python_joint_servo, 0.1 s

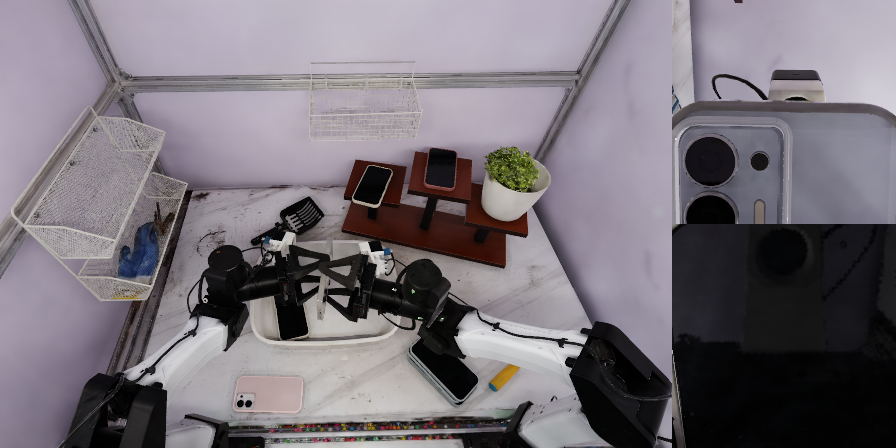R joints 46 84 44 41 -27 91, 249 70 262, 29 96 0, -2 0 -100, 88. L joints -14 73 35 35 63 -88, 276 78 256, 21 -98 -3, 3 -3 100, 75. Camera -116 57 878, 64 -1 -77, -2 -100 0
right.servo_j([0.808, 1.471, 0.768, 0.709, -0.473, 1.596])
right.gripper.move(0.088)
left.servo_j([-0.251, 1.281, 0.618, 0.604, 1.099, -1.535])
left.gripper.move(0.075)

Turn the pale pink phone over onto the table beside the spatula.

right.servo_j([0.769, 1.409, 0.714, 0.688, -0.511, 1.588])
right.gripper.move(0.089)
left.servo_j([-0.245, 1.270, 0.614, 0.608, 1.105, -1.548])
left.gripper.move(0.063)
